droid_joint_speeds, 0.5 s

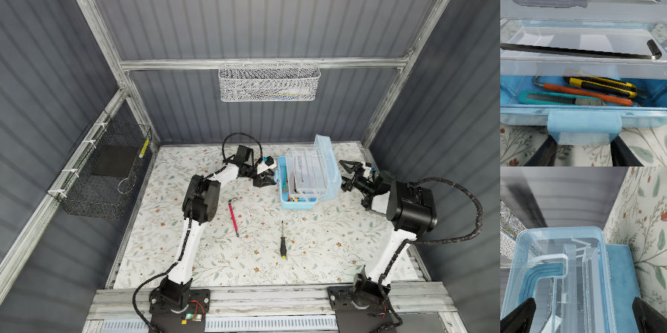R joints -23 119 51 60 -62 81, 470 -337 120, 77 64 -6, -4 -5 -100, 89. L joints -23 144 113 -21 57 46, 474 -48 62, -4 -90 -43, -100 2 3, 47. Camera -122 54 884, 63 0 -77, -2 -100 -2

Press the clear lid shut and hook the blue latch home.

[0.00, 0.00, 0.00, 0.01, 0.00, 0.00, 0.00, 0.00, 0.00, 0.00, 0.00, 0.00, 0.00, 0.54]
